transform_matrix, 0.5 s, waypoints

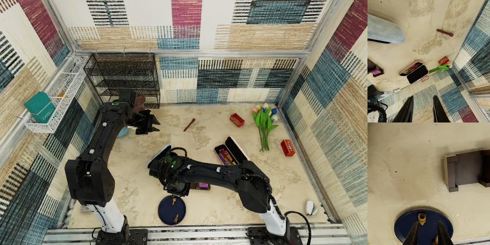R 173 81 59, 7 0 -100, -26 -97 -2, 25. L 396 169 228, 28 -60 -75, 91 -9 41, 25. Camera -108 54 875, 63 0 -77, -1 -100 -1
right matrix: 0.964 -0.257 0.066 0.173 -0.257 -0.966 0.000 0.081 0.064 -0.017 -0.998 0.059; gripper: 0.025
left matrix: 0.317 0.907 0.277 0.396 0.793 -0.093 -0.602 0.169 -0.520 0.410 -0.749 0.228; gripper: 0.025

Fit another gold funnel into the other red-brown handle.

right matrix: 0.957 -0.287 0.044 0.156 -0.290 -0.951 0.107 0.099 0.011 -0.115 -0.993 0.076; gripper: 0.026
left matrix: 0.316 0.907 0.277 0.396 0.793 -0.093 -0.602 0.169 -0.520 0.410 -0.749 0.228; gripper: 0.026
